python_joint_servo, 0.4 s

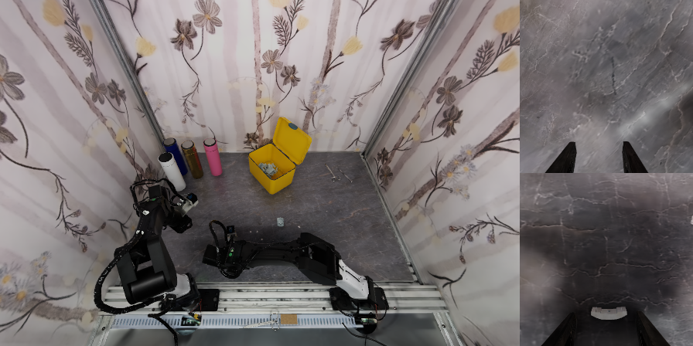R joints 78 132 102 -48 24 65, 158 157 17, 43 9 -90, 19 -98 -1, 53. L joints 23 82 52 -49 18 54, 270 362 78, 28 -20 -94, -58 -82 0, 41. Camera -131 62 897, 63 -1 -77, -1 -100 1
right.servo_j([1.369, 2.296, 1.773, -0.840, 0.417, 1.142])
right.gripper.move(0.053)
left.servo_j([0.397, 1.427, 0.916, -0.862, 0.311, 0.949])
left.gripper.move(0.041)

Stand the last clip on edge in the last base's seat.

right.servo_j([1.369, 2.296, 1.769, -0.840, 0.428, 1.142])
right.gripper.move(0.054)
